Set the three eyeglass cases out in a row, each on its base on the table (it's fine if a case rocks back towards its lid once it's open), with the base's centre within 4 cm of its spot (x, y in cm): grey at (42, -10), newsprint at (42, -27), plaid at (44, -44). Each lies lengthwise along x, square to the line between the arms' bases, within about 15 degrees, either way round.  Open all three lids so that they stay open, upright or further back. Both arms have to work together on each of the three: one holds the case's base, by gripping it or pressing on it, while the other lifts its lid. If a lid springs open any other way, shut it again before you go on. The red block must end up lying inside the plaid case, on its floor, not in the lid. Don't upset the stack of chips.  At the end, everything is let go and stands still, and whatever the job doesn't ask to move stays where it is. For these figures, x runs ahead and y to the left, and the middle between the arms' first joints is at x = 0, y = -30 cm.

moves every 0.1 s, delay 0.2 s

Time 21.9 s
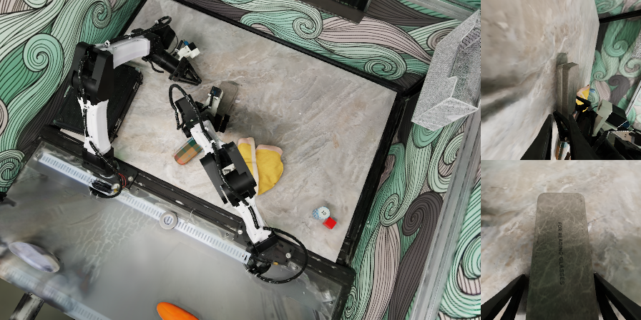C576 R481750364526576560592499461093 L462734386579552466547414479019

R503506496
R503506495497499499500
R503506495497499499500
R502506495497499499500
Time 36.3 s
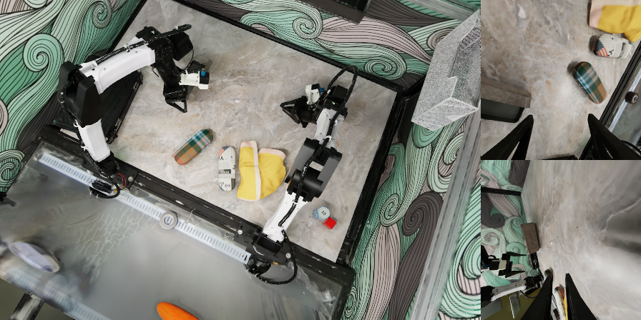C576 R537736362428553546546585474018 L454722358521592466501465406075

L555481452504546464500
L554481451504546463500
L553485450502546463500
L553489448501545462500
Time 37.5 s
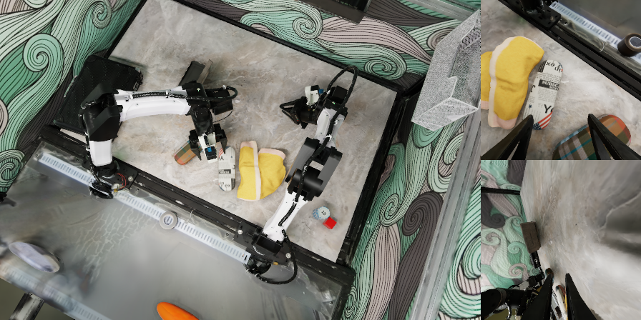C576 R537736362428552545545585473018 L477731315513580442402500479075

L537486477493515475500
L533483483493510479500
L530483486493507482500
L528484486493505484500
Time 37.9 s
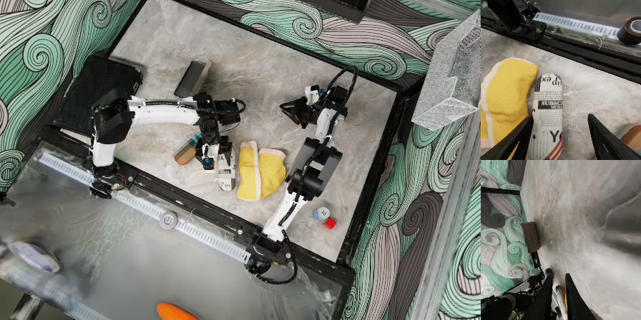C576 R537736362428552545545585473018 L481735309510578439401512498075

L527484486492505485500
L527484486492504485500
L523485487493503487500
L516489489493502490500
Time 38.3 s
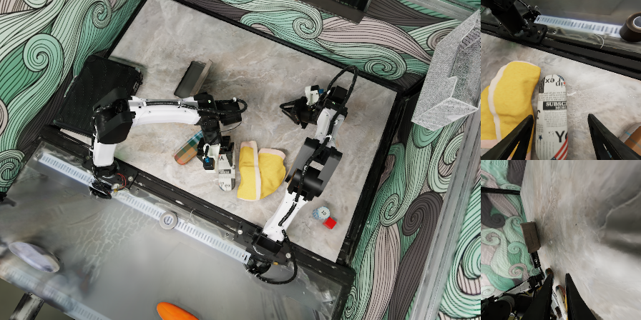C576 R537736362428552545545585473018 L483734308513577438401517501075

L510492492495501494500
L505494496496500496500
L502496498
hold
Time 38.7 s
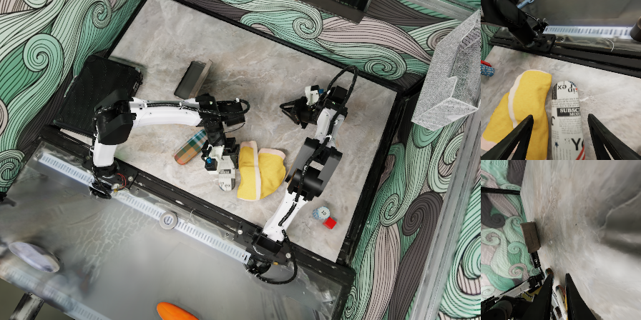C576 R537736362428552545545585473018 L488732306518573434403526502075

hold
L498501500
L498501501
L498501501
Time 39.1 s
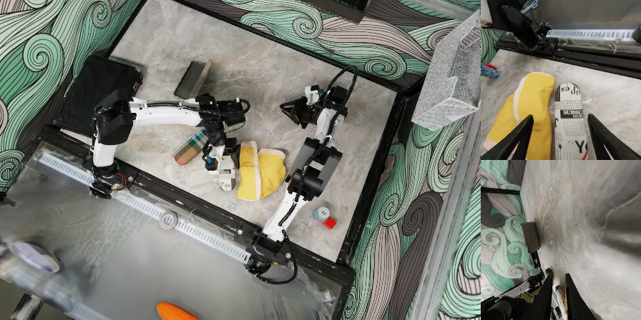C576 R537736362428553545545585473018 L488731305519571433404528502075

L498501501
L498501500
L498501500
L498501501
L498501500
L498501500
L498501500
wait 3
L499504500
L498509500
L499517500
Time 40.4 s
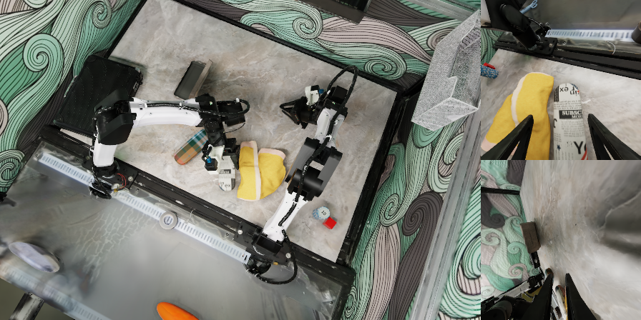C576 R537736362428553545545585472018 L488731305519571432404527502075

L501522500
L504525501
L505528501
L505527502
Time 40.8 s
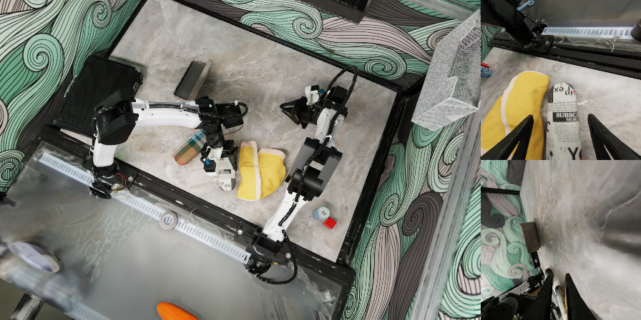C576 R537736362428553545545585473018 L486735305518571432403526502075

L504525501
L504520501
L504518501
L503516501
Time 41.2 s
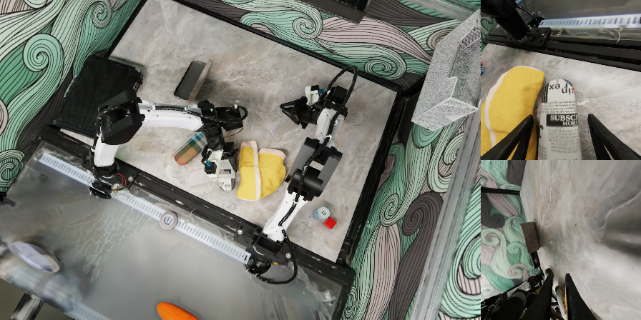C576 R537736362428553545545585473018 L486741305519571432404527502075

L502516501
L502513501
L502511501
L501509500
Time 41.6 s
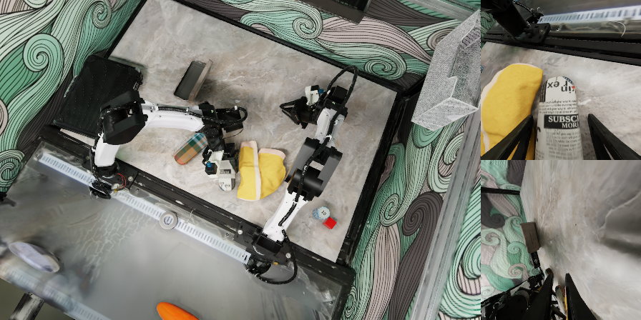C576 R537736362428553545545585473018 L487744305520571433404528502075

L501509500
L500509500
L500508500
L500506500
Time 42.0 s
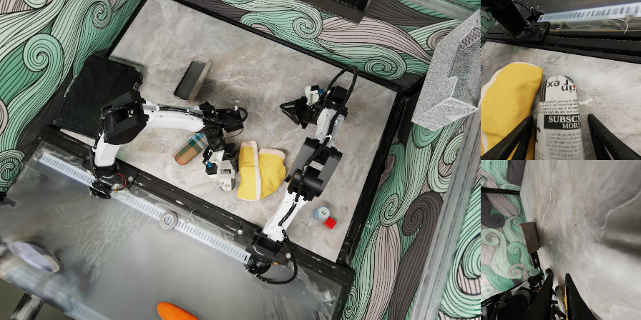C576 R537736362428553545545585473018 L487745305520571433404528502075

L500506500
L500504500501500501468
L500502500501500501468
L498501500501500502481
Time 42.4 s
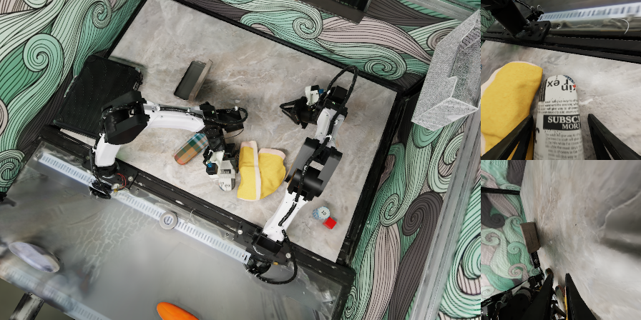C576 R537736362428553545545585473018 L488745305520571433404528501068

L498501500501500502481
L498501500501500502481
L498501500
L494490500
L491479500
L486461501
L481444502
L488432509500493500490
L499426515499486496490
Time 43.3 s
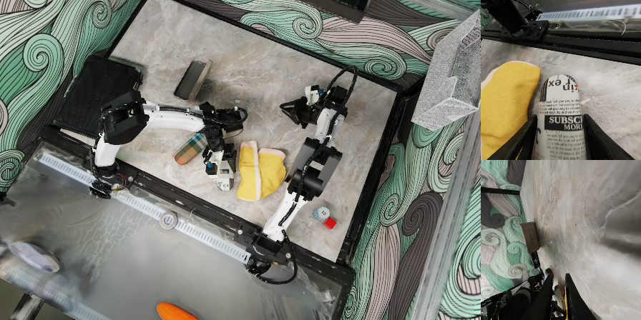C576 R537736362428553545545585473018 L485744305517572433403524501063

L511433526497473495490
L517444533496464496490
L523453538496458497490
L528459540496455497490
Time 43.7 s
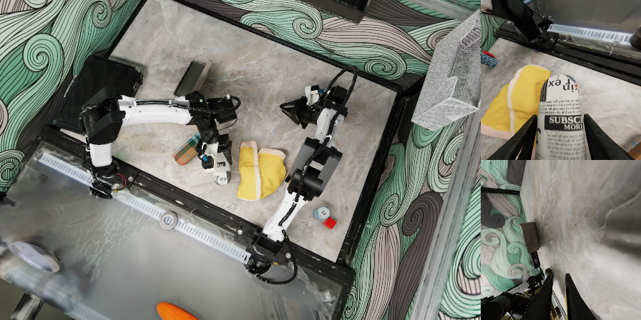C576 R537736362428553545545585473018 L484729309526573437403523487063

L533461543497453495490
L535462546497452493490
L536465548498452492490
L537466550499451491490
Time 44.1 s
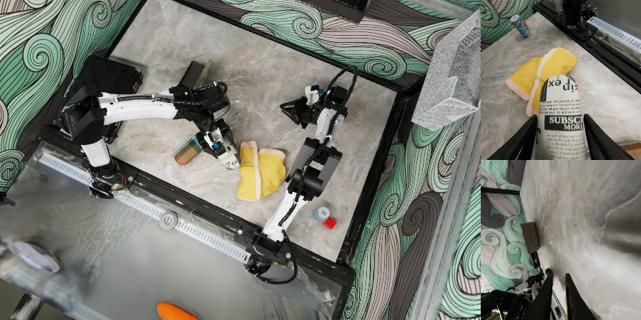C576 R537736362428553545545585473018 L488724319546574451416517448063

L537468552500451490490
L536469553501450490490
L537469553501450489490
L537471554502450489490
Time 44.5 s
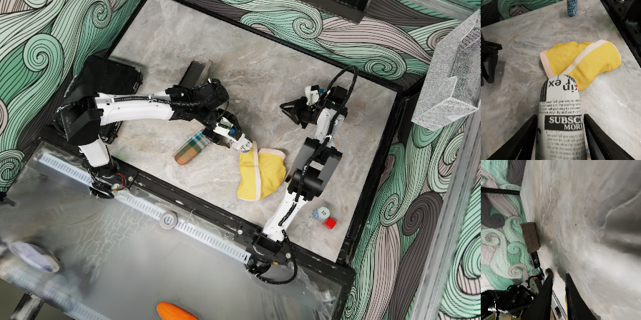C576 R537736362428553545545585473018 L496725330560577476448513415063

L538475553502451489490
L539475555502450489490
L538477557503450488490
L537479558504449488490
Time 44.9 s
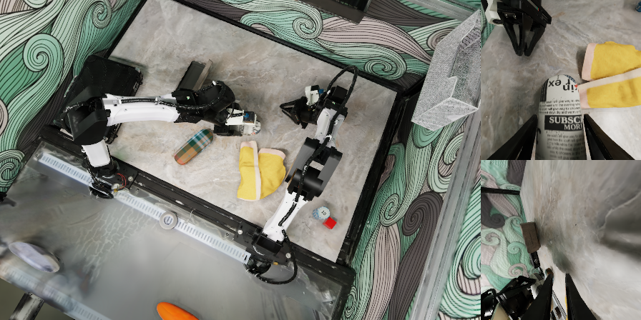C576 R537736362428553545545585473018 L501727340562579502485513402063

L535486557504449489490
L531492556503449490490
L527499555503449492490
L523503555503449493490
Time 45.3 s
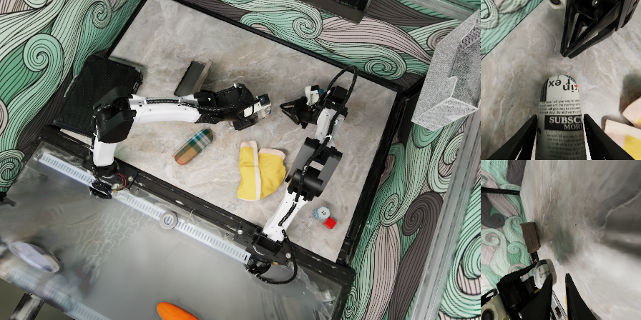C576 R537736362428553545545585473018 L513732355552579533536515408063

L516503547503455493490
L507502537504461494490
L498496524504473496490
L497490518505483496490
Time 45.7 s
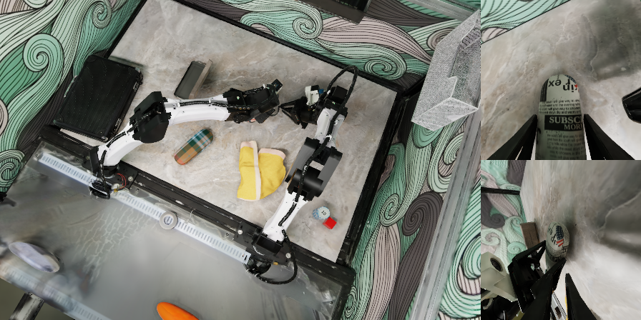C576 R537736362428553545545585473018 L523742368534578552572514432063

L494492513504490497490
L495496511504493498490
L497499509504495498490
L497502509504496499490
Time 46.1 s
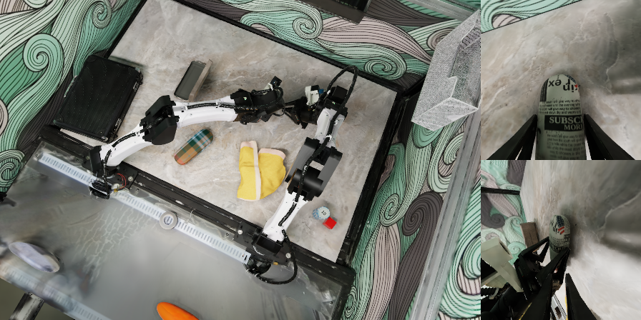C576 R537736362428553545545585473018 L524744370527577557581513443063

L497503509504497499490
L497504509503497499490
L497503509502498499490
L497503509
